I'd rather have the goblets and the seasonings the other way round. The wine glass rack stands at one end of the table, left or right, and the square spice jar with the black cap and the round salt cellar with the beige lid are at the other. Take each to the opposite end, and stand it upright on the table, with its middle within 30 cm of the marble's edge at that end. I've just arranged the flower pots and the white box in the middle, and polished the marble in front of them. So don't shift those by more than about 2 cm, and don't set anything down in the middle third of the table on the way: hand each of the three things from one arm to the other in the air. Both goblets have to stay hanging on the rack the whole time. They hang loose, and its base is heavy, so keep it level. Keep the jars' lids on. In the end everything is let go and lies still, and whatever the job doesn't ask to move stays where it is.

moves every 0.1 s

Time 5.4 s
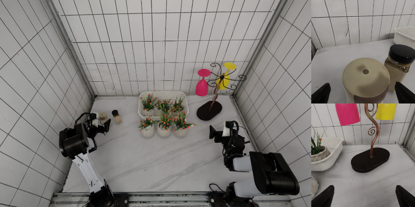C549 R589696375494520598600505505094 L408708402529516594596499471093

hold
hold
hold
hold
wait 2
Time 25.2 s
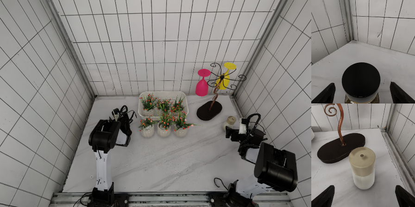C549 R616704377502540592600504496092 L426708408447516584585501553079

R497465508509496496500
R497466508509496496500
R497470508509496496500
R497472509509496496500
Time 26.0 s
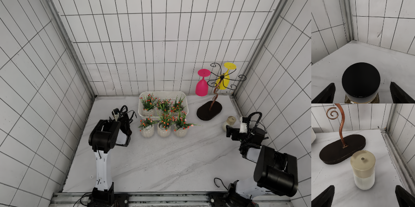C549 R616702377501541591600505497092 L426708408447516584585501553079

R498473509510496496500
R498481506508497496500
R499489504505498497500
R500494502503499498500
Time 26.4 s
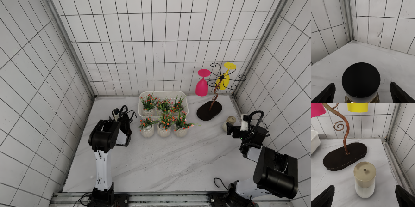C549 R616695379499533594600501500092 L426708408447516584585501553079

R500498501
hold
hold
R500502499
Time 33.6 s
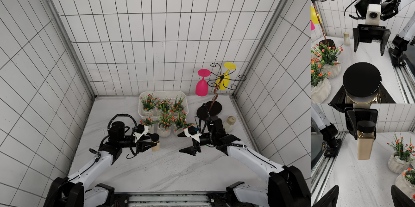C549 R523678337405533499500501600079 L498672339598518509511492401041

R469494495 L534483490507514497490
R477497502 L529481495508508496490
R480498503 L527480499509505496490
R483498503 L523481504508502496490
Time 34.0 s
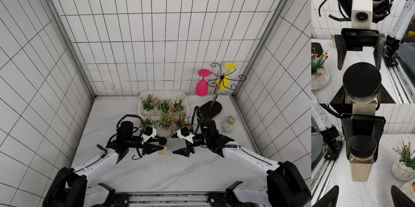C549 R516678336406533499499501600079 L506673335598518499500492400041

R486499502 L520481506507500496490
R488499501 L517481507507500496490
R489499500 L516480506506500496490
R490499499 L515480507506500496490
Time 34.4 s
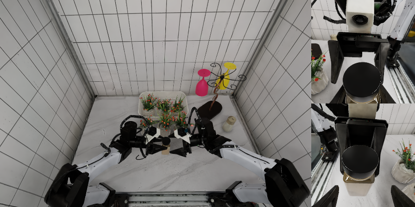C549 R513678337406533500500500600079 L510673335598519499500493400041

R490500499 L515480506506500496490
R490500499 L515481505506500496490
R492500498 L513482505506500496490
R494499498 L510481505506500496490
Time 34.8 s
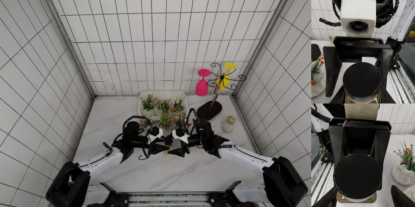C549 R511679337406533500500500600079 L512673335598519499500493400041

R496498499 L508481506506500496490
R497498498 L507480506507501496490
R497499498 L507481505507501496490
R497499498 L507481505506501496490
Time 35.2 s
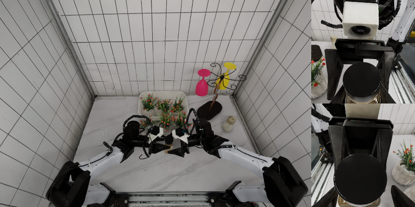C549 R510678337405533500500501600079 L513671336598518500501494400041

R497499498 L506485503505501496490
R498499499 L503490502504500497490
L501496501
hold
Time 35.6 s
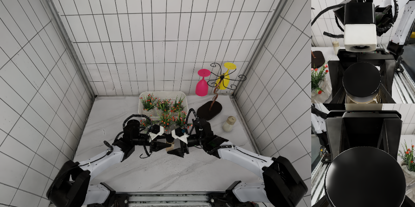C549 R510678336405532499500501600079 L514668336599515500500499400041

hold
hold
hold
hold
R500499500500500501460
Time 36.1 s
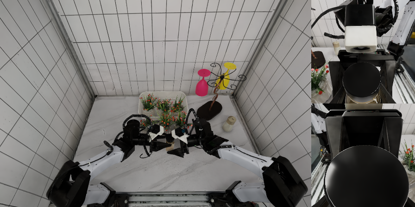C549 R510678336405532500500502600070 L514668337599515500500499400041

R500499500500500501460
R500499500500500500460
R500500500500500500460 L500502498
R500500500500500500460 L500502498
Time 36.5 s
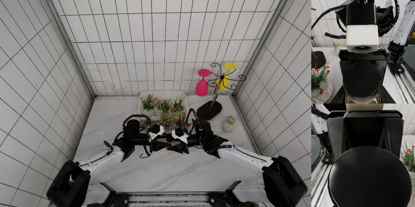C549 R510678336405532499500502600040 L514668337599515501501499400041

R500500500500500500460 L500502498
L500501498
L500501498
L500502498
L500501498
L500501498
L500501499
L500502499
L500501499
hold
L500501499
L500501499
hold
L500501499
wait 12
L500501499499501501540
L500501499499501501540
L500501499499501501540
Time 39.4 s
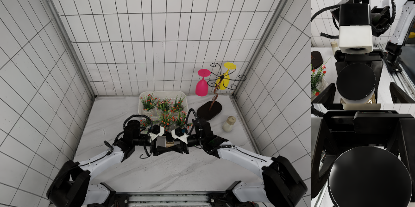C549 R510679336405532499500502600040 L515668335599515498498498400079

L499500504500498500509
L498499506501497500505
L499499506
L499499505
L500499504
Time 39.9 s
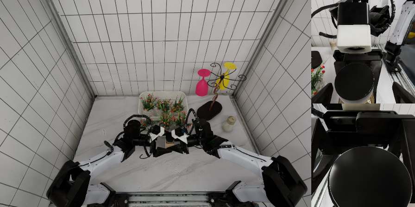C549 R510679336405532499500502600040 L515668335599515497498497400086

L500499504
L500499503
L500499502
R512497501 L491498501
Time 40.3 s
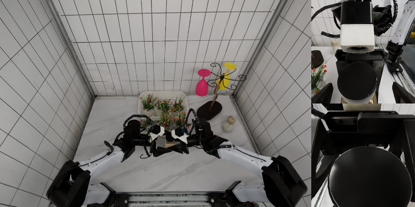C549 R510679336405532499500502600040 L514668336599516499500498400086

R524495502 L482496501
R536497504501504501490 L471494498
R543499505502509501490 L464494492500500501500
R539503501501509501490 L466498487
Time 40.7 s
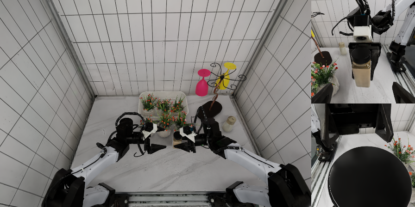C549 R521679339406532508509502600040 L506664338599514505505502400086

R537507504501512500490 L474502484497497503500
R537510508501515500490 L481506483495492503500
R530510507501513500490 L488508484495492503500
R532509511502516500490 L488505488495488504500
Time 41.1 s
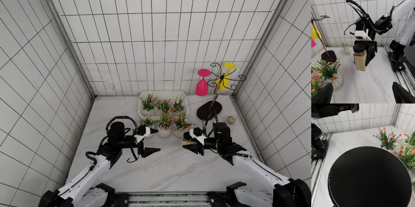C549 R532683341408533522524503597040 L499661334598514512512505401086

R534508515503518501490 L488504490494485504500
R531506514503517501490 L489506491493486504500
R533507516503518500490 L493510494493490504500
R534506517503519500490 L497515501492494504500
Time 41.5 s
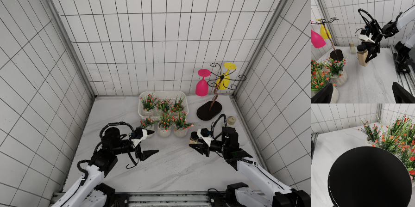C549 R543686344414533538542504591040 L497657331596514524523507403086

R530505515503516500490 L499518502491497504500
R534507516503518500490 L500515501493498503500
R536507517503519500490 L500513499494499502500
R532506515504517500490 L501511499495500501500
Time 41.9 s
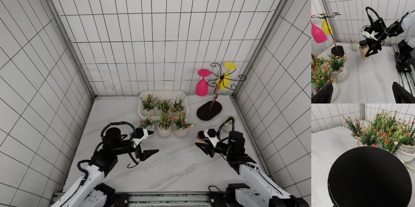C549 R553691348423534554558504581040 L496660332595517526526504403086

R534505516504519499490 L500510499496500501500
R536505517504519499490 L500507499497501501500
R533503516504517499490 L500503499
R537505517504519499490
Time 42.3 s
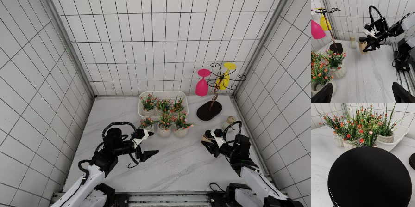C549 R564694352434534567572504569040 L496662332595519525526501403086

R538506518504520499490
R534507515504518499490
R537506517504519499490
R539504518505520498490
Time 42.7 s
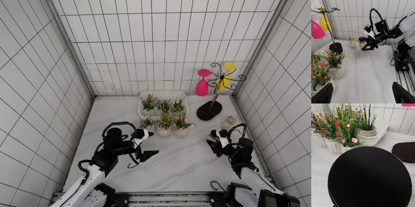C549 R574699355447535578584505555040 L496662332595519525525501403086

R536502517505518498490
R539503517505520498490
R541502518505521498490
R538501517505519498490
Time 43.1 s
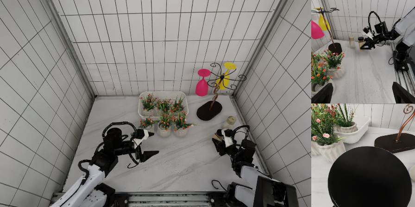C549 R584703359463536585592505538040 L496662331595519524525501403086

R540500517506520497490
R543500518507521496490
R539499516507520496490
R542499517507520496490
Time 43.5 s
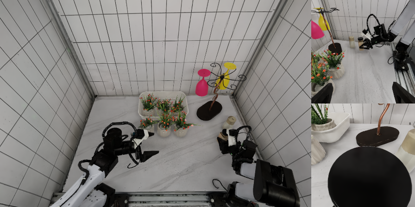C549 R594708362479538590598505521040 L496662331595519524525501403086

R543497517508521496490
R544498517507520496490
R536500515508515496490
R527497515509510495490
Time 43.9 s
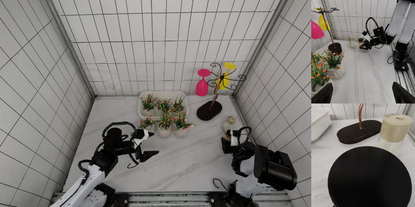C549 R603715364493541591600506505040 L496662331595519524525501403086

R521496514510506495490
R518492514511504494490
R517489513511503494490
R514490512510502495490
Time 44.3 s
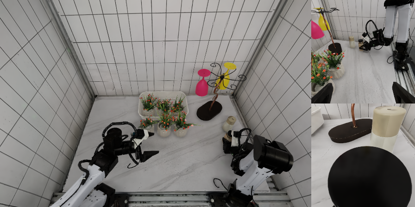C549 R607718366497538592600504502040 L496662331595519524525501403086

R511493509508502496490
R509496507506501496490
R508498506505501497490
R508501505504501498490
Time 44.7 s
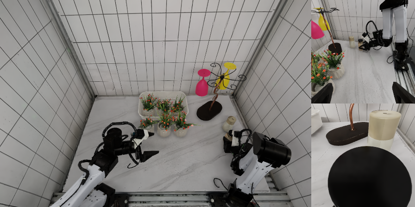C549 R608718367498534594600502501040 L496662331595519524525501403086

R507501504503501498490
R506501502
R504501500
R504501500
